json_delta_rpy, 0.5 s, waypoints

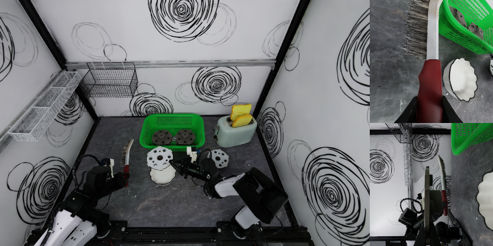R 240 1 183, 35 93 1, -1 2 -100, 6. L 197 227 121, 68 -30 -67, 12 -86 50, 31. Camera -148 -69 882, 67 1 -74, 0 -100 -1

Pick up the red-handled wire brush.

{"right": {"position": {"x": 0.1, "y": 0.2, "z": 0.0}, "rotation": {"roll": 0.0, "pitch": -0.1, "yaw": -0.1}, "grip": 0.00}, "left": {"position": {"x": -6.0, "y": -69.4, "z": 135.3}, "rotation": {"roll": -34.2, "pitch": -13.2, "yaw": -8.7}, "grip": 0.00}}
